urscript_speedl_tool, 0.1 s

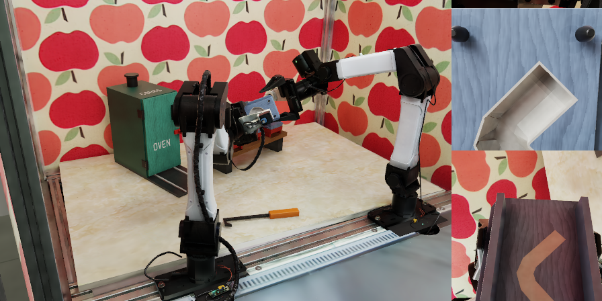R 125 367 1187, -88 30 -36, 34 94 -7, 92. L 72 398 1185, 50 -10 86, 40 91 -13, 78. Camera 632, 0 40 92, 100 0 0

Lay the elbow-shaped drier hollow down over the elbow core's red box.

speedl(in_tool([-0.005, 0.009, 0.027, -0.02, -0.02, 0.07]), a=5) # right
rq_move(1) # right
speedl(in_tool([0.003, -0.002, 0.002, 0.00, 0.00, 0.00]), a=5) # left
rq_move(71) # left
